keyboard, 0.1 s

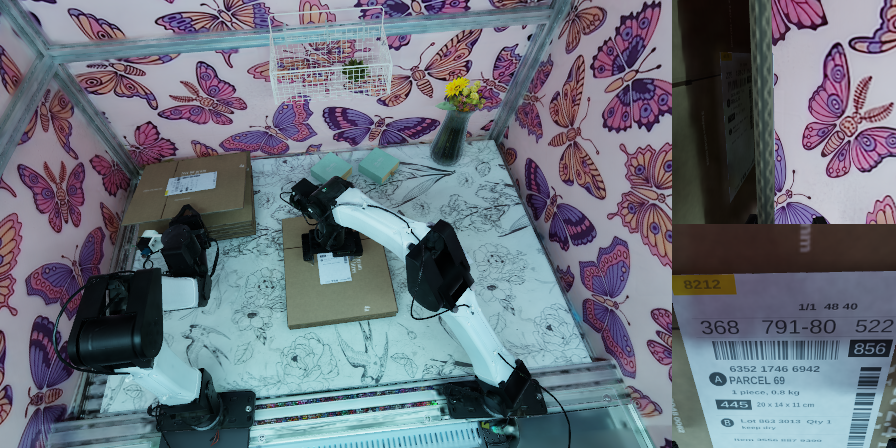R -31 809 407, -3 100 -5, 99 3 11, 94. L -382 732 500, -33 17 93, -3 -98 18, 25. Camera 876, -2 85 53, 100 3 0

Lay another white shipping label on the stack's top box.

R> f1 L> f1 k5 l1 z5
